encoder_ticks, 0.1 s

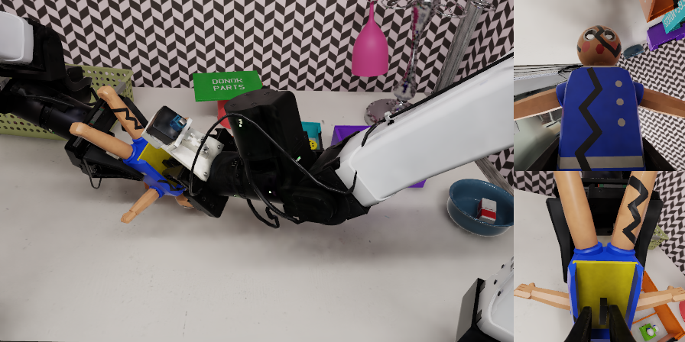R joints 57 88 38 30 1 -25, 244 67 141, 52 78 -36, 84 -38 39, 17. L joints -8 106 73 -74 68 -48, 264 110 150, -25 -90 -35, 86 -38 35, 60. Camera -157 -24 480, 76 -5 -65, -4 -100 3
2697,3051,2485,2388,2054,1764,17,1954,3252,2877,1201,2821,1499,60

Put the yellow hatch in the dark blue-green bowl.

2693,3061,2490,2393,2053,1772,18,1954,3252,2877,1201,2821,1499,19
